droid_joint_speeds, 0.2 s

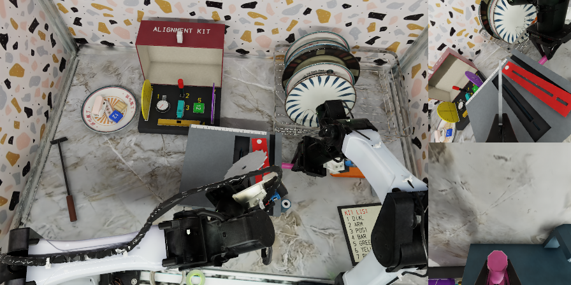R joints 10 106 75 -57 -19 103, 330 -194 69, 1 33 -94, -100 3 1, 15. L joints -76 85 73 -33 -48 1, 213 -32 252, 84 -27 -46, -51 -66 -55, 3. Camera -7 22 887, 43 2 -90, 8 -100 1

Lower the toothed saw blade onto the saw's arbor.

[0.00, 0.00, 0.00, 0.00, 0.00, 0.00, 1.00, 0.21, 0.43, 0.82, -0.70, 0.22, -0.95, 1.00]
